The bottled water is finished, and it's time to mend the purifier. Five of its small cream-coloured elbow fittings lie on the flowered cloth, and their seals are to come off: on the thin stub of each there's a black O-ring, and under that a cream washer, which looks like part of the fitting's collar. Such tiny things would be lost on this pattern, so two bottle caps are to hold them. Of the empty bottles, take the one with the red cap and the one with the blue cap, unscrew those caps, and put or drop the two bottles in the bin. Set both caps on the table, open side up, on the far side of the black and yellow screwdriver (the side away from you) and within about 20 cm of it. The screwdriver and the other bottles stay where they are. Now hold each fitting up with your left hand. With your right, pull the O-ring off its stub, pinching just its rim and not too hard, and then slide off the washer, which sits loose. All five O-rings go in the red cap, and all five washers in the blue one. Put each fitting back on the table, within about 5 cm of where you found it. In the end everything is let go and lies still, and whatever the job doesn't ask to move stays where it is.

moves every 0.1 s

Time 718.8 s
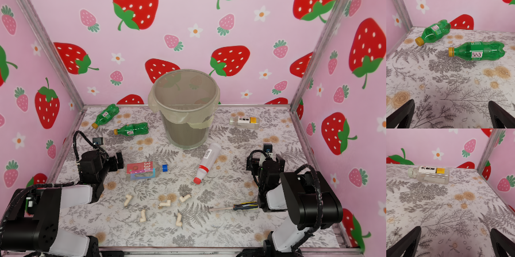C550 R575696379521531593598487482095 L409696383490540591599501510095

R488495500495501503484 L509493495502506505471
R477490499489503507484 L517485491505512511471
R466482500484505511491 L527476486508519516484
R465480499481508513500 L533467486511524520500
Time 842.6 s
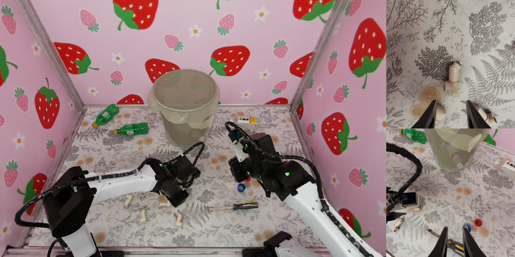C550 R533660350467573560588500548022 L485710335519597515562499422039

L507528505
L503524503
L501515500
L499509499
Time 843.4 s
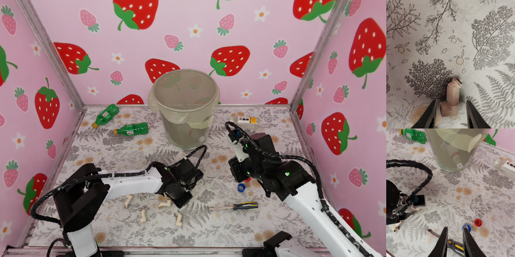C550 R533660350467573560588500548022 L488716337521596516563499422039

L495505497
L497502498
L498501499
hold
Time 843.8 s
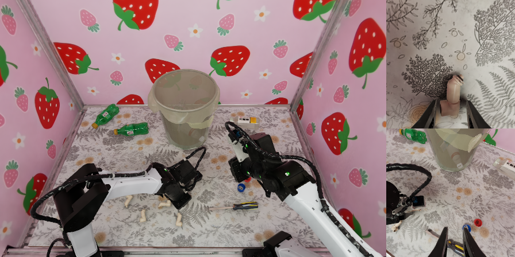C550 R533660350467573560588500548022 L487717336520597515563499422039

hold
hold
hold
R500500500500500500490 L500499501500499500474
R500500500500500500490 L500499501500499500474
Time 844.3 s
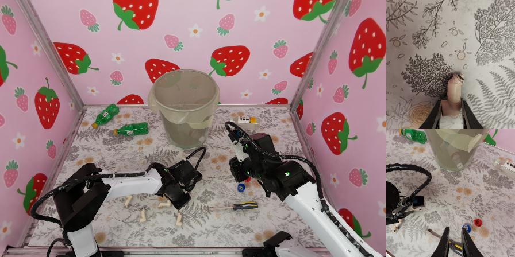C550 R533660350467573560588500548018 L487717336520597515563499422027

R500500500500500500494 L500499501500499500486
L501499500500500499490
L500499500500500500490
L500499501500500500490
L501484500
L501468501
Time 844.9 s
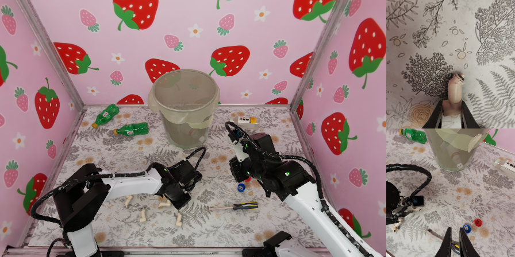C550 R533660350467573560588500548012 L486717336519597515563500422023

L513452508499502487490
L526440515499504473490
L538443520499509460490
L548451524500513453490
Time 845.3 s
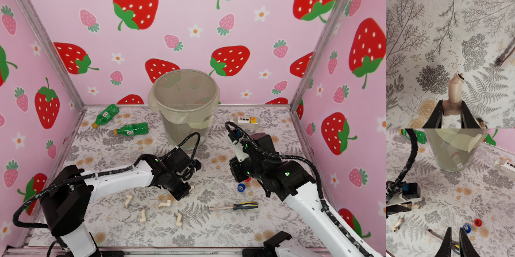C550 R533660350467573560588500548012 L492704341539591514561485422023

L557457525503519449490
L560459522506524447490
L563456522511528447490
L563455523515531447490
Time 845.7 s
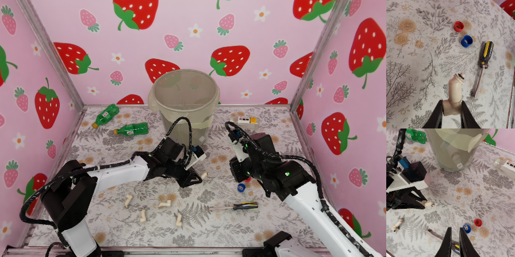C550 R533660350467573560588500548012 L507696349577564506538463415023

R500506505 L558454520519531451490
R500512509 L552450519522531453490
R497517512 L543446517523527460490
R494521515 L533446514523523466490
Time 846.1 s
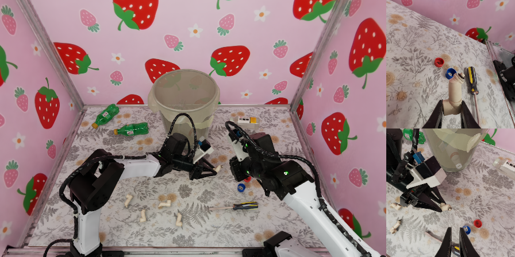C550 R533662351468573560588500547012 L521691355594533492505463407023

R493519513 L519455506518516475490
R494514512 L510466501513511483490
R496509509 L504477499509508489490
R497507506 L503483500507506492490
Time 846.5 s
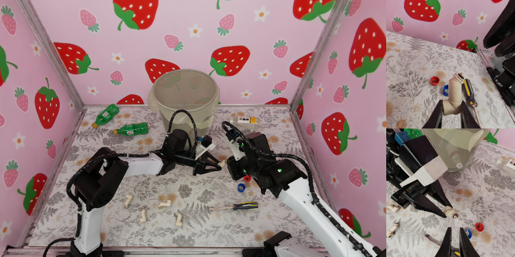C550 R531664354467573560588500547012 L524685355597521487493471404023

R498507504 L502486501506505494490
R498508503 L502487502506504494490
R499509503 L501489502505504495490
R499509503 L501493502504502497490
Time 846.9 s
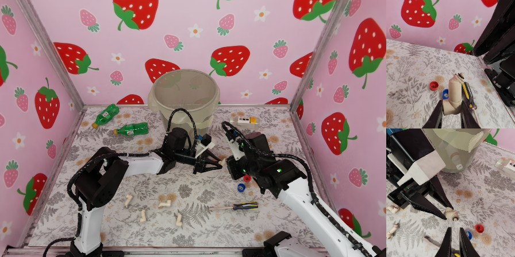C550 R531665354467573560588500547012 L524682355597517484489475404023

R499507502 L500497501502501498490
R499503502
hold
L500502500
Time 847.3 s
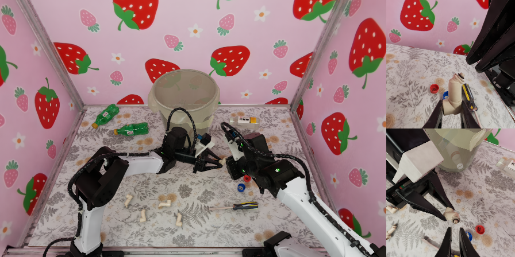C550 R531666355467573560588500548012 L525681355597516483487477403023

L500503500
L500503500
L500503500
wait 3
R500502502
R499503504
R498504505
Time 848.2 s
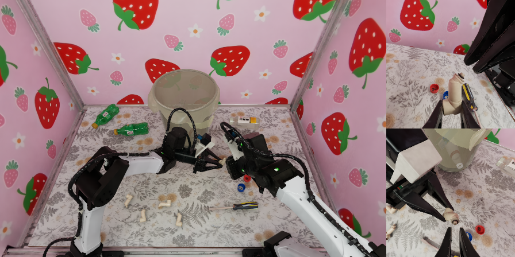C550 R531667356467573560588500548012 L525681356597516483487477404023

R497504505
R498501503
R499499502
R499498502
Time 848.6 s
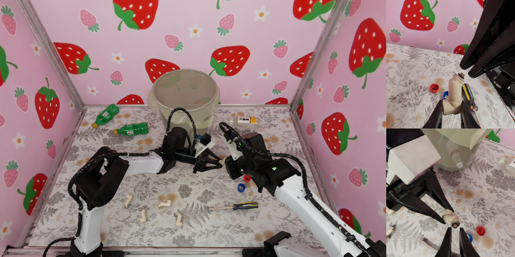C550 R530668356467573560588500548012 L525681356597516484487477404023

R499498501
R499498501
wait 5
R499501501
R499502502
R499503503
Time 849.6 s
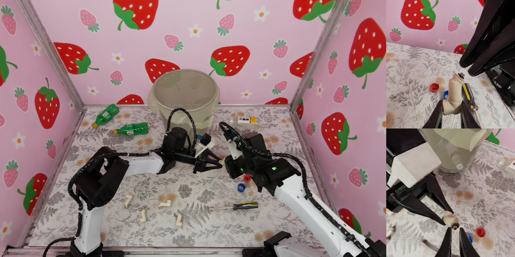C550 R530668357467573560588500548012 L525681356597516484488476404023

R499505503
R499505503
R498506503
R498505504
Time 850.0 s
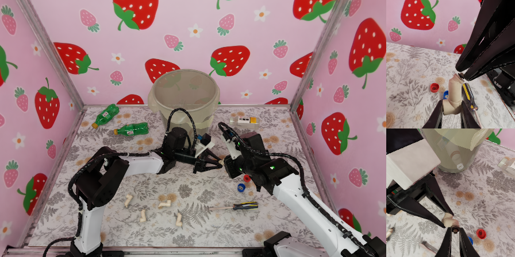C550 R530669358467573560588500548012 L525681356597516484488476404023

R498504504
R499503503
R500502501
hold
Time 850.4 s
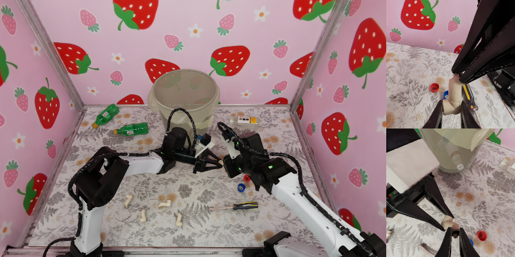C550 R529670359467573560588500548012 L525681356597516484488476404023

hold
R500502500
hold
R500502501
R499502501
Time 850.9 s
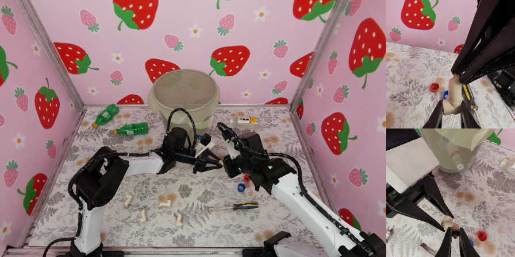C550 R529671359467573560588500548012 L525682356597516484488476404023

R499502501
R500502501
R500502501
hold
hold
hold
L500498499
L500498499
L500498499
L499498499
L499498500
hold
L500498499
L500498499
L500498499
L500498499
L500498499
L500498499
hold
L500498499
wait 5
R500500500500500500495
R500500500500500500495
hold
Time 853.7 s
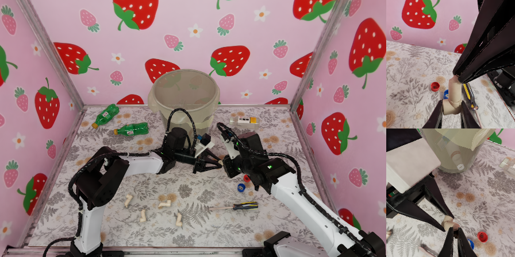C550 R529671359466573560588501548008 L524682356597517485489476404023

hold
L500498500
hold
L500498500
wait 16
R501498498
R502496496
R503493493499502501500
R505490491498503502500
R507485487496507505500
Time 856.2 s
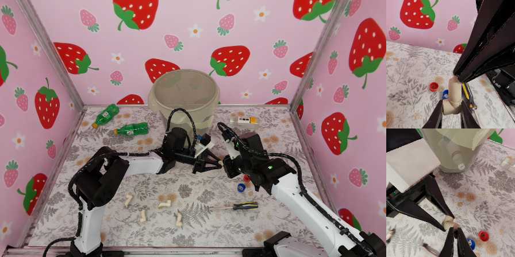C550 R529671358466573559588503548007 L524682355597516483487475404023

R509482485495511508500
R511478483493516512500 L500500503
R512476483492520515500 L499502506500497502490
R513475482490524519500 L498505509500496503490
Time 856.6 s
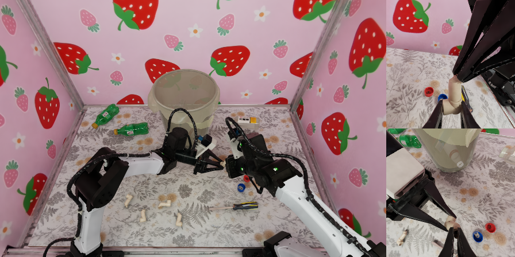C550 R530667355465573559592516536007 L525678352597513479482478404023

R514475481488527521500 L497509511499495503490
R514476481487529522500 L496514511497494504490
R515477480486529523500 L495517514496493505490
R515478481487529523500 L493521516495492506490
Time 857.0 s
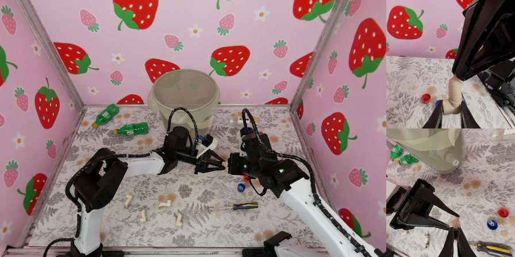C550 R532665352464572559592536513007 L526675350596511476478482404023

R515478482487529522500 L492523518494491507490
R514479484489527520500 L492526521494490508490
R514480485490524517500 L491528523493489509490
R514483486494518511500 L491530524493488509490
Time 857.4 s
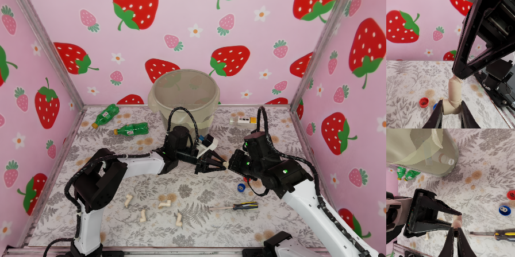C550 R533663350463572558582555484007 L527673349596509473474485405023

R513484487497512506500 L491531524492488510490
R513484488499507503500 L491532525492487510490
R513484489501505500500 L490532525492487510490
R512485489501504499500 L490532525491487510490
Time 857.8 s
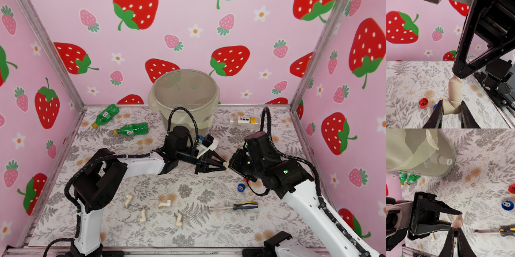C550 R533663349463572558578558477007 L527673348596509472474485405023

R512485489502503499500 L490532525491487510490
R512485489502503499500 L490532525491487510490
R512485489502503499500 L490532525491487510490
R510489493502503499500 L490533525491487510490
R508494497502503498500 L490533525491487510490
R505501503502503498500 L490533526492487510490
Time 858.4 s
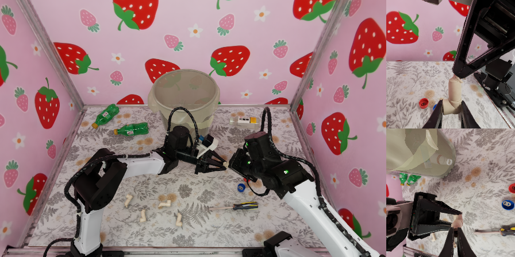C550 R533663349463572559578559477007 L527673348596509472474485405023

R502507509502503498500 L490533525492487510490
R498513514502502498500 L491533525491487510490
R496518516 L492531522492489509490
R497518513 L495526516494491507490
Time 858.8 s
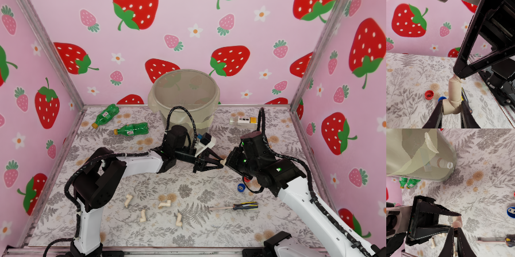C550 R531667354464571561578559477007 L525677353597513478481480404023

R497516510 L498520510496494505490
R498510507 L500512506498496503490
R497506505 L501505503499498501490
R498502502 L502502500
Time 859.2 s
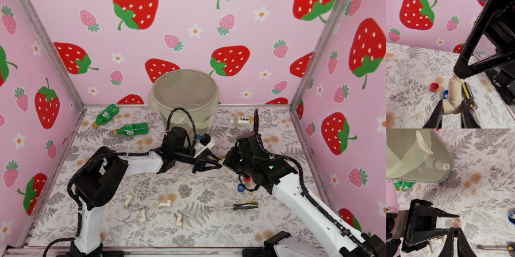C550 R531672357466572561578557475007 L524681355597516483487477404023

R498500499 L502499498
R498498498 L502498497
R498498497 L502498496
R498498497 L502498496
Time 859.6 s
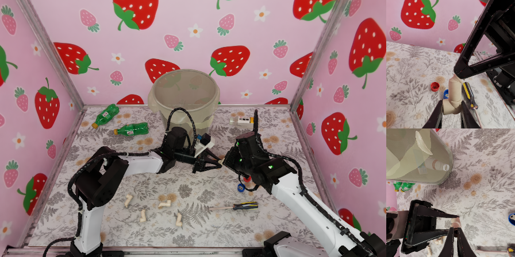C550 R531672358467572561578557475007 L524682356597517484488476404023

R498498497 L502498497
R498498497 L502498497
R499498498 L502498497
R500498498 L502498497
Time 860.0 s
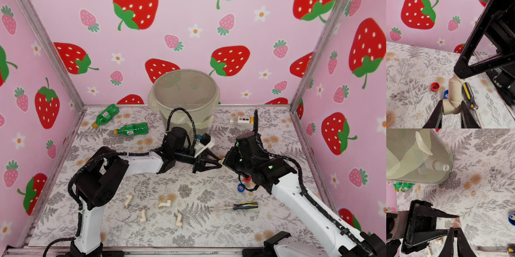C550 R531672358467572561578557475007 L524682356597516484488476404023

R500498498 L501498497
R500498498 L501498497
R499498498 L501498497
R500498498 L501498497
R500498498 L501498498
R499498499 L501499498
hold
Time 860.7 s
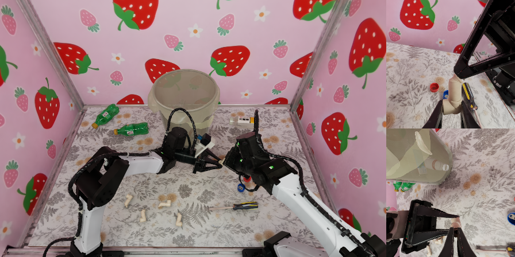C550 R531672357467572561578557475007 L524681355597516483487477404023

hold
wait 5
R498500503
R498501505
R498502507
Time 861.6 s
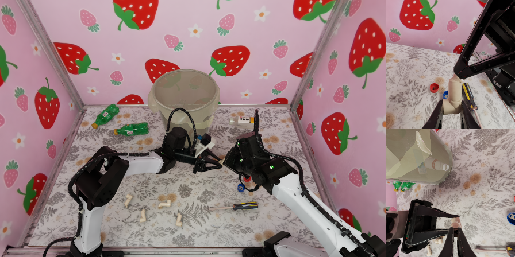C550 R531672357467572561579557475007 L525681355597516483487477404023

R498503508
R498502508
R498501507
R498501507 L500498499
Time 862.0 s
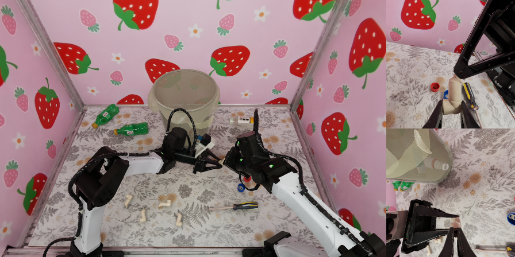C550 R531672357467573560579557475007 L524682356597517484488477403023

R498501507 L500498499
R498501507 L500498499
R498500506 L500498499
R499500505 L501497499
R500500503 L501497499
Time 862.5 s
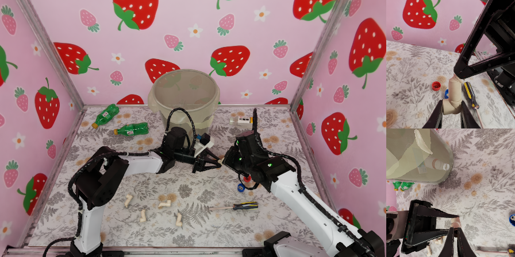C550 R531673358466572560579557476007 L524682357597517485489476403023

R500500503 L501497498
R500500502 L501497498
R500499502 L501497498
L501497498
L502497498
L501497498
L501497498
L501497498
L501497498
L501498498
L501498498
L501498498
L501498498
L501498499
L501498498
L501498499
L501498499
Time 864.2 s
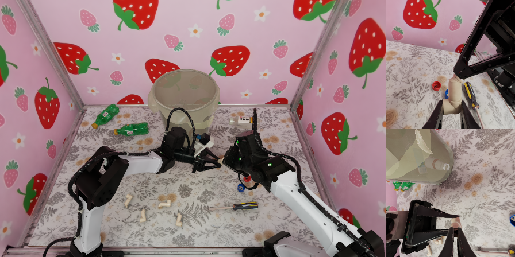C550 R530672359466572560579557476007 L524682357597517485489476403023

R499500501500500501516 L501498499
R500500501500500501516 L501498498
R500501499499501500510
R503504497
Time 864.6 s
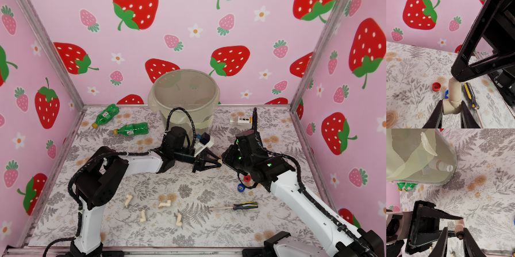C550 R529671360464570561577559478022 L524682357597516485489477403023

R503505497
R504505498
R503504497
R503504497
R503504497
R504504498
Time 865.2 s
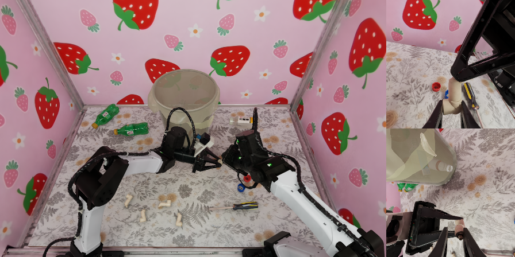C550 R530671360464570562577559477022 L524682357597516485489476403023

R504504498
R503504498
R502503498
R501502498
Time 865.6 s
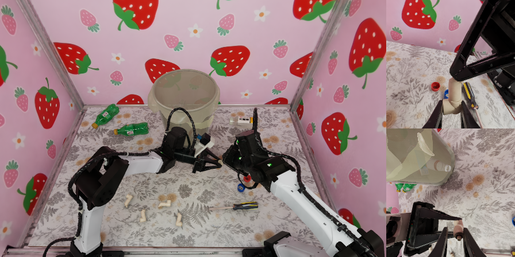C550 R530672359466571561578558476022 L524682356597517484488476404023

R501502499
hold
hold
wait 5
R502501498
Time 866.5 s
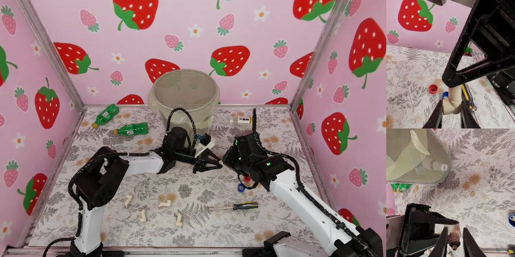C550 R531674359468574559579556473022 L525680354597514481485478404023

R501496497 L498503505499497502490
R500492496503498503500 L496506509498495503490
R500491495503498503500 L496506509498495503490
R500492495503498503500 L497506508498496503490
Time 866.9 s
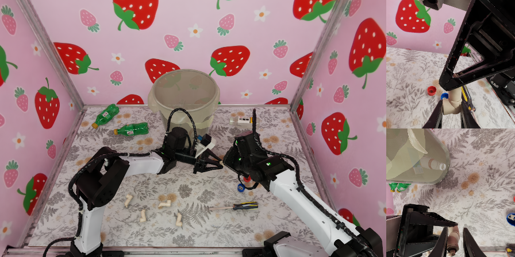C550 R531674358468574559579555473023 L525680354597514481484478404023

R500492496503498503500 L498506506498496503490
R499493497503498503500 L498505505498497503490
R499493498503498503500 L498503505499497502490
R498492498503498503500 L498502503
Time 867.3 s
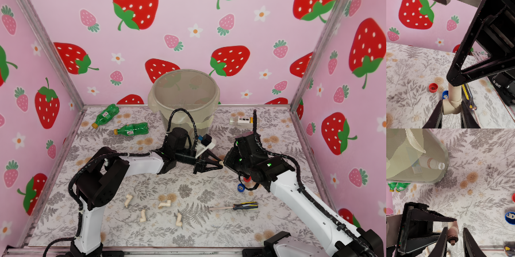C550 R532674358469575559579555472023 L525682355597517483487476404023

R498491498504498503500 L499500502
R497492499504498503500
R497494500503498502500
R497496502
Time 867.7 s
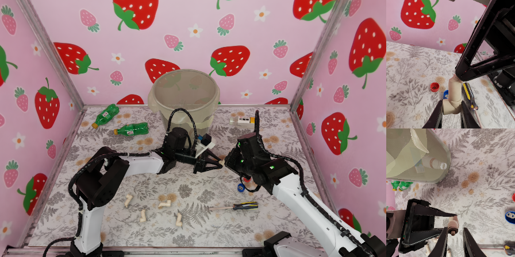C550 R532673357467573560579556475023 L525682356597517484488476404023

R497497503
R498497503
R499498503
R499499502
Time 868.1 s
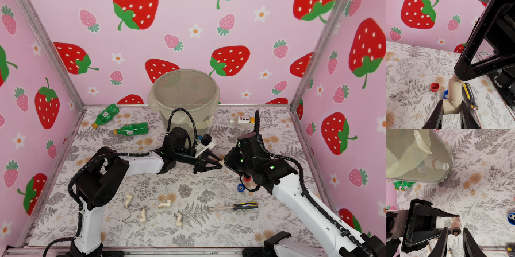C550 R531672357466572561578557476023 L525682356597517484488476404023

hold
hold
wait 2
R501500498501496497500
R502498496503493494500
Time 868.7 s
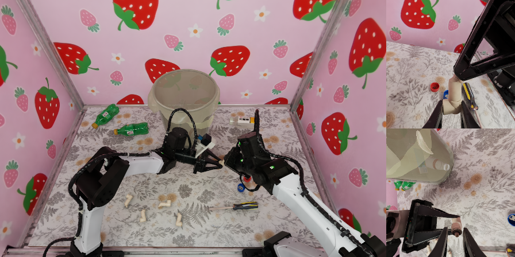C550 R531672357466571561579557477023 L525682356597517484488476404023

R503496494507484486500
R504494493511476478500
R505493492515467471500
R505493492518461465500
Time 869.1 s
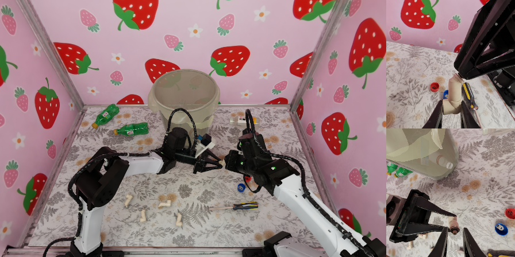C550 R532671357466572561591541503023 L525682356597517484488476404023

R504493493518461465500
R503492493517462467500
R502492494514470474500
R502492496511477480500
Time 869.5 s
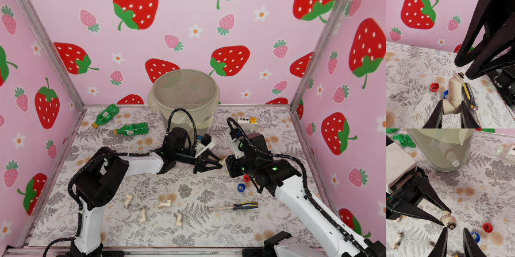C550 R532670357467573560593512536023 L525682356597517484488477403023

R501492496507486488500
R501493497504492493500
R501493497502496497500
R501492497
